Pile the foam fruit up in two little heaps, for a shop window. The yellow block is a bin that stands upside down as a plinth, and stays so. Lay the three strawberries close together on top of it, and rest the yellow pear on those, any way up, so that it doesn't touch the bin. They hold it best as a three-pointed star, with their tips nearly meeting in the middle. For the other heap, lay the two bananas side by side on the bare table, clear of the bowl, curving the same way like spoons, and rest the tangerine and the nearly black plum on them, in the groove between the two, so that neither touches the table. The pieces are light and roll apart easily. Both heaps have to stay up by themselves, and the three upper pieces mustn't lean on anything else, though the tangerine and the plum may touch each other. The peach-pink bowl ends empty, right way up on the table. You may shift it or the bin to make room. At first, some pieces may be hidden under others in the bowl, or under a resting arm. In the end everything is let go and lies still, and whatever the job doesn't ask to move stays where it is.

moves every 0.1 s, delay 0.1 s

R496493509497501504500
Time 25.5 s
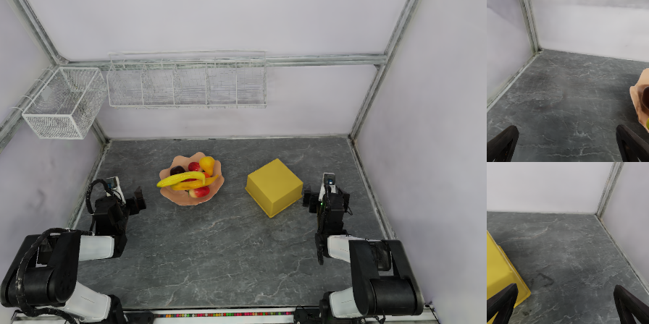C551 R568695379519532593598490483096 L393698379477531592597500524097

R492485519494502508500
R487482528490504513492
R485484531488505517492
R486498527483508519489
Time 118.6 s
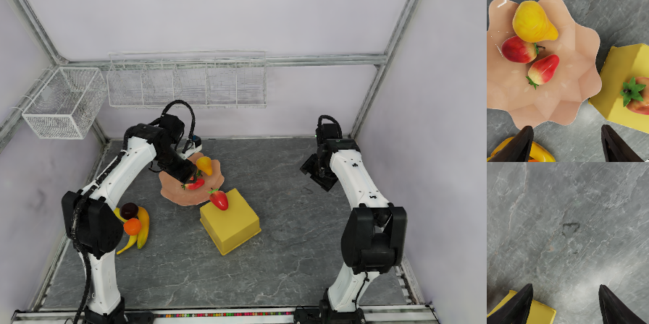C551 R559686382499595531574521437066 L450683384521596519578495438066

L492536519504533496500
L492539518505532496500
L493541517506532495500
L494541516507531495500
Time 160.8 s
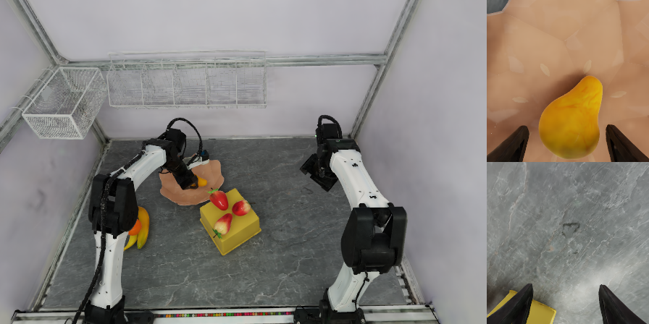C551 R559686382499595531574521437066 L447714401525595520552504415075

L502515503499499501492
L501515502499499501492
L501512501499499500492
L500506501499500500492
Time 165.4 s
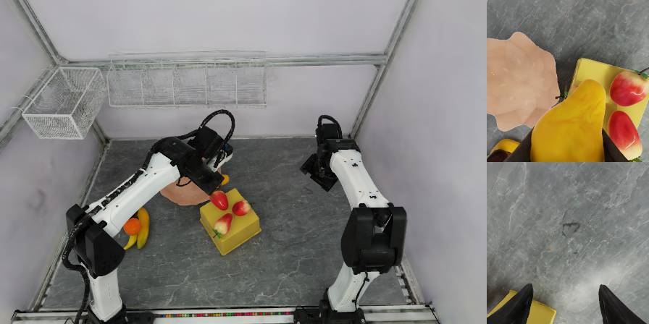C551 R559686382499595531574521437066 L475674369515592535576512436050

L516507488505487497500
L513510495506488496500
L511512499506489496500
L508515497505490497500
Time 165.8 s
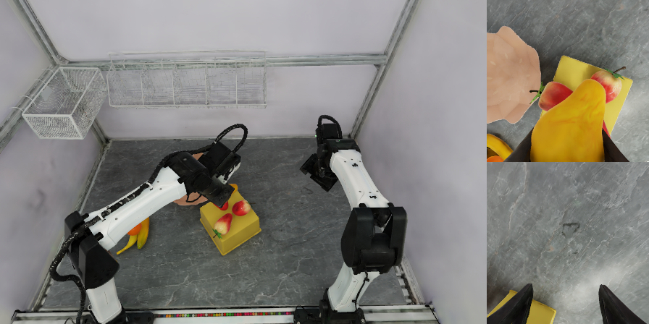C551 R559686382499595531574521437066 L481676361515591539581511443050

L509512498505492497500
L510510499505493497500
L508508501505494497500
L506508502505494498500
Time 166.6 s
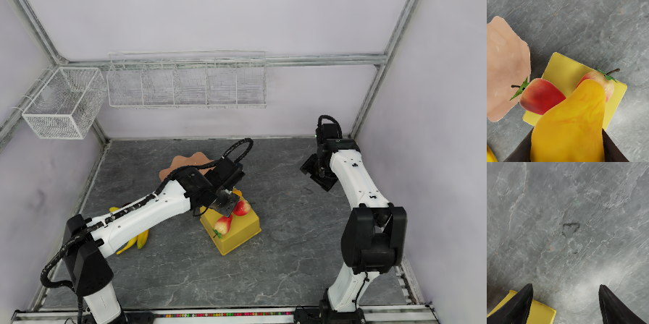C551 R559686382499595531574521437066 L485680357515589544586510450050

L501506503503497500500
L500504504503497500500
L500504504503497500500
L500504504503498500500
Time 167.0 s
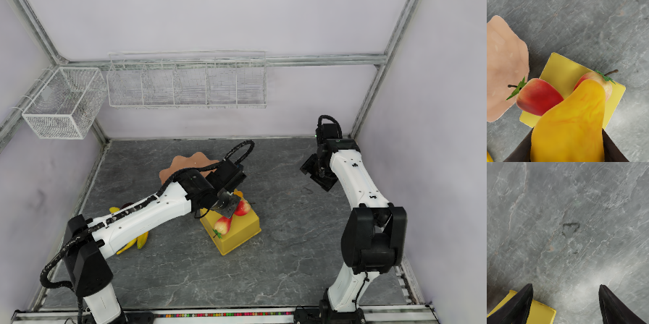C551 R559686382499595531574521437066 L485681357515588544587509451050

L499505504502498501500
L500504503
L500502502
L501503501
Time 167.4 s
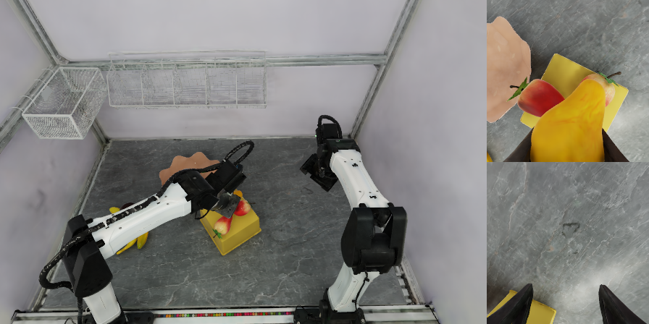C551 R559686382499595531574521437066 L485681357515587546587510452050

L500503501
L500503500
L500503500
L500503500
L500503500
L500503500
L500503500
L500503500
L500503500
L500503500
L500502500
L500503500
L500502500
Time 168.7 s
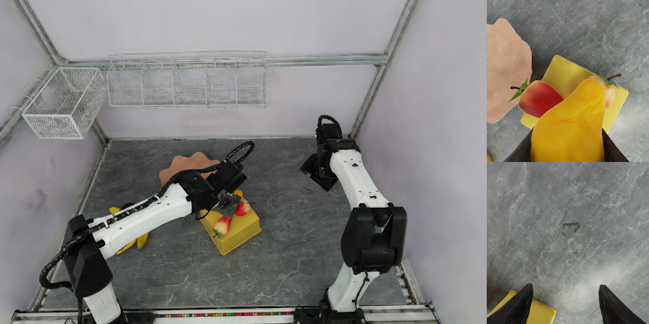C551 R559686382499595531574521437066 L485681358514587547588511453050

hold
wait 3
L500505500
L500510499
L500513500
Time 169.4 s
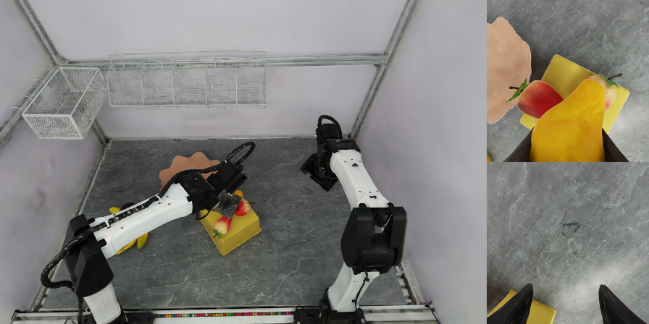C551 R559686382499595531574521437066 L485682358514587547587511453050

L501513500500500501500
L503509502
L503506503
L502507502
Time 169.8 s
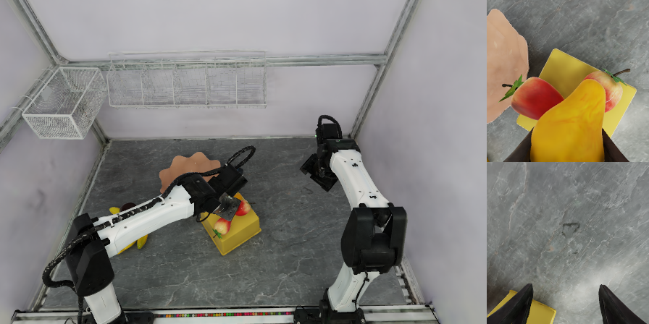C551 R559686382499595531574521437066 L485686357513588545587512453050

L502508502
L502509502
L502506502
L502504502
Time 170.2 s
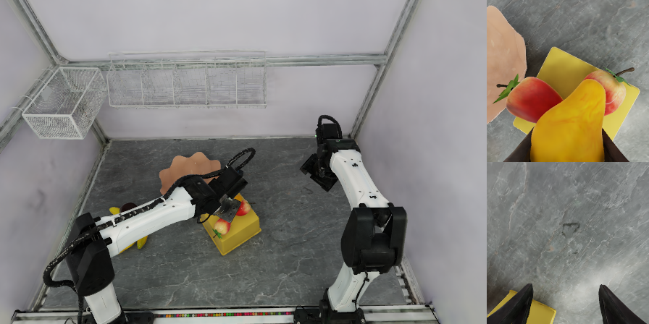C551 R559686382499595531574521437066 L485688357512588545587512453050

L502502502
L502502501
L501502501
L501502501
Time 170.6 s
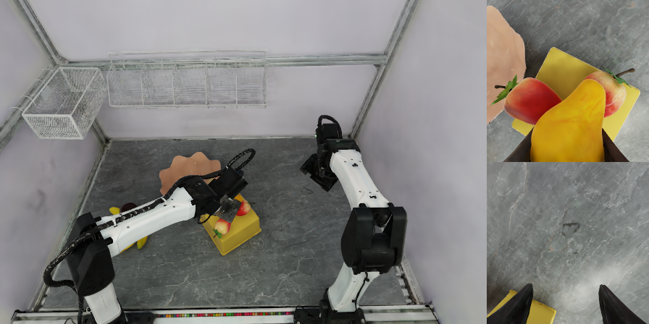C551 R559686382499595531574521437066 L485688358513588546587512453050

hold
hold
hold
hold
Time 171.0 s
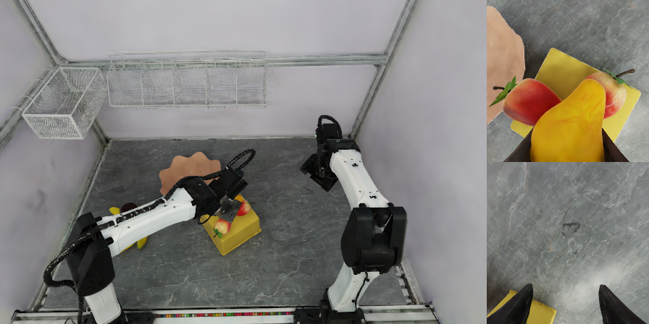C551 R559686382499595531574521437066 L485689358513588546587512453050

hold
L500500500500500500536
L500500500500500500536
L500500500500500500522
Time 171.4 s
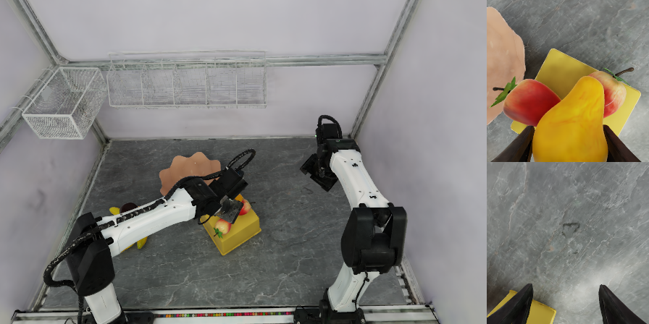C551 R559686382499595531574521437066 L485689358513588547587512453084

hold
hold
hold
R500500500500500500531 L498490494
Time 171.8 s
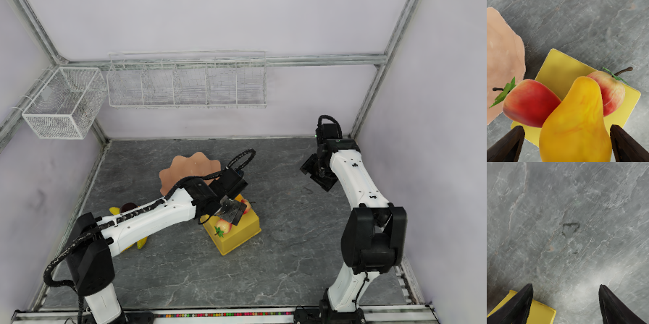C551 R559686382499595531574521437066 L485689358513588547587512453085

R500500500500500500531 L496479488
R500500500500500500517 L491467484499499500500
L485453483500497498500
L483448487501496496500
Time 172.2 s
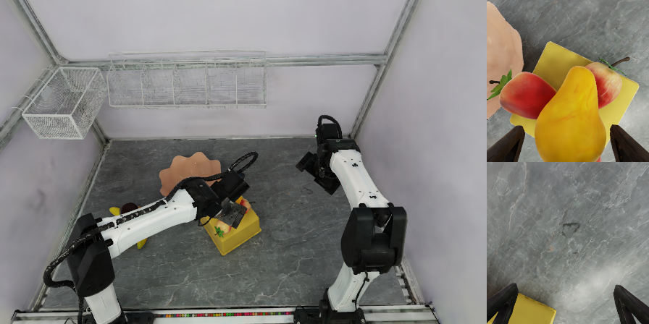C551 R559686382499595531574521437096 L485688355511589545587513452085

L473450495501494495500
L464457502500492495500
L458464506498491495500
L453470512498490494508
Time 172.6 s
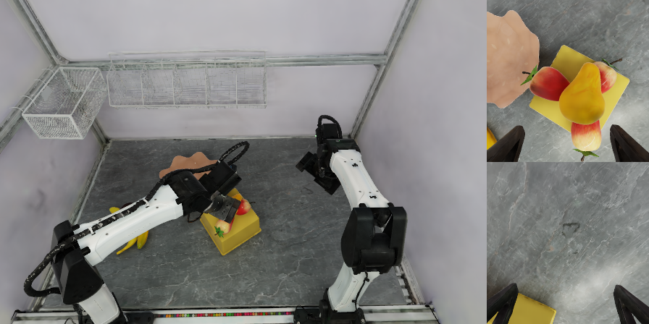C551 R559686382499595531574521437096 L479677354512588546589511457085

L455473513498491493508
L458476513499493492500
L472482505499497494500
L473488505499498494500
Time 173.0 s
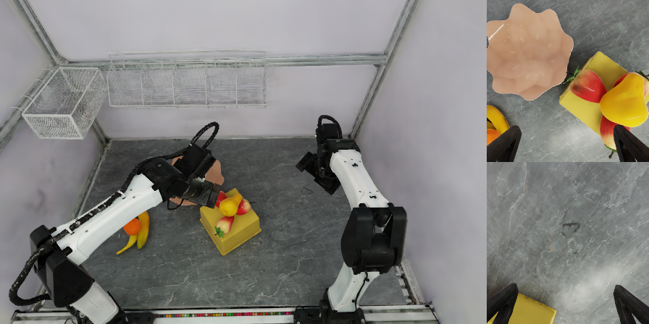C551 R559686382499595531574521437096 L465671361509588547595506469092

L470494507499498494500
L464495512500497493500
L473491511501497494500
L477490512503498493505
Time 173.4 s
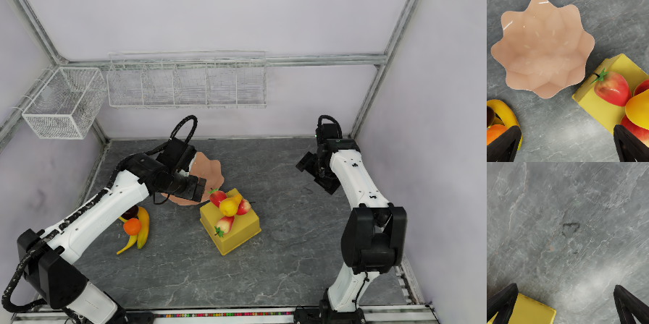C551 R559686382499595531574521437096 L453673365508589545597503477092

L477492514504498493505
L472494516504497492500
L475492514504497493500
L482489511505499493500
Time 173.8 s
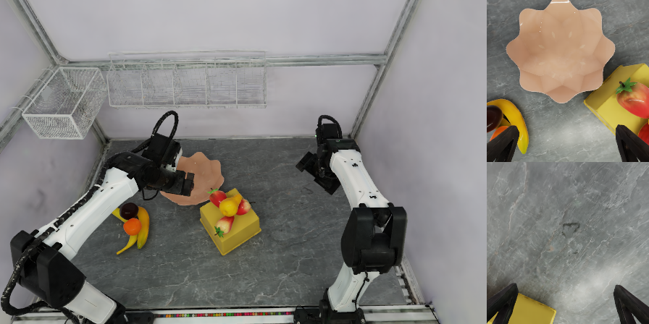C551 R559686382499595531574521437096 L444675370508589545599499483096

L487488509505501494500
L487488508505501494500
L486489508505500495500
L489489506505501495500
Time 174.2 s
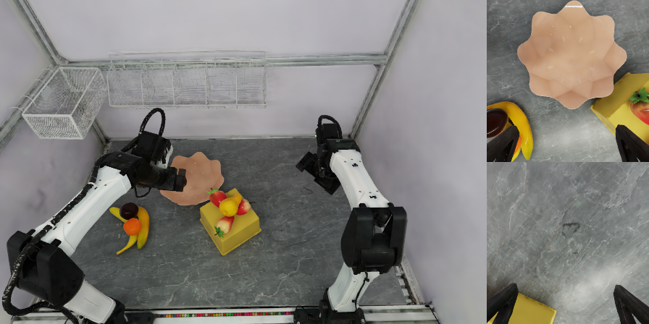C551 R559686382499595531574521437096 L437676374509588546599496488096

L493488504505501496500
L494487504505501496500
L494486504505501496500
L493487503505501496500
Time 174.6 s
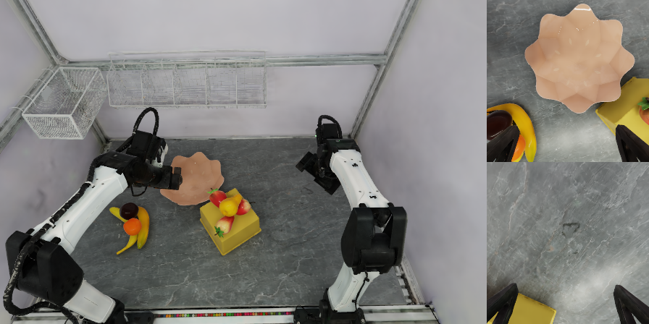C551 R559686382499595531574521437096 L435677376509588547599495489096

L493488503504501496500
L496488501504502496500
L499486501504502497500
L501486500504502497500
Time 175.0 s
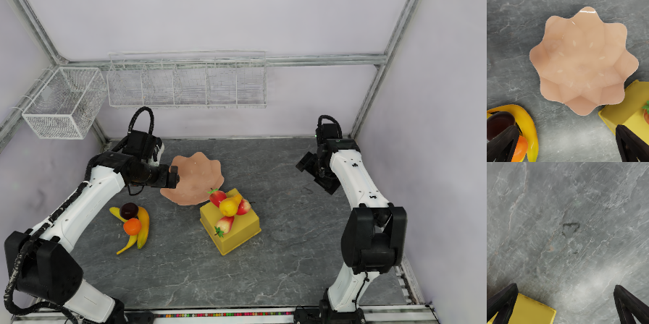C551 R559686382499595531574521437096 L433677376510587548599494490096

L501487499504502497500
L501486499504502497500
L501487499504502497500
L501488499504502498500
L501491500503501499500
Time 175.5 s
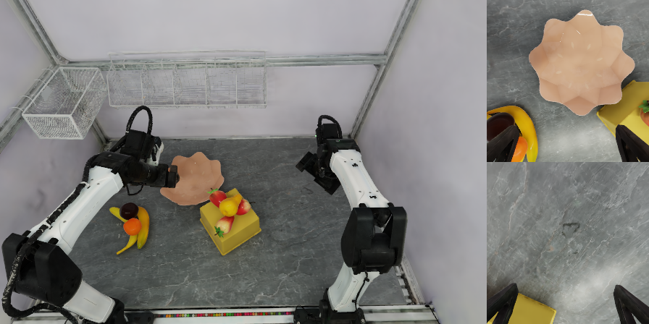C551 R559686382499595531574521437096 L433675376511586549599493489096

L500497500
hold
hold
hold
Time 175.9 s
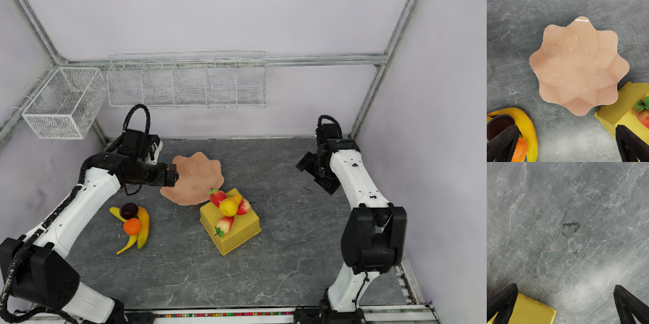C551 R559686382499595531574521437096 L433673376513585551599492488096

hold
hold
hold
hold
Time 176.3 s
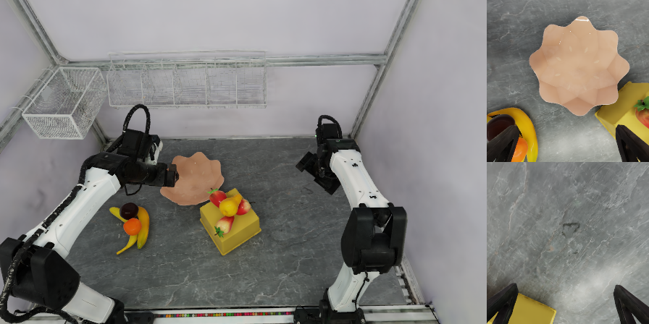C551 R559686382499595531574521437096 L433673376513585551599492488096

hold
hold
hold
hold
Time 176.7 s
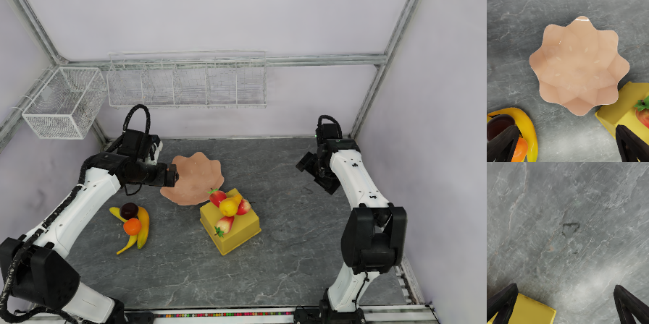C551 R559686382499595531574521437096 L433673376513585551599492488096

hold
hold
hold
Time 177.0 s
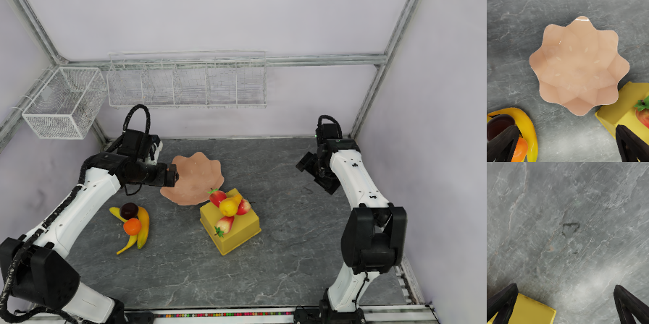C551 R559686382499595531574521437096 L433673376513585551599492488096

hold
hold
hold
hold
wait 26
done
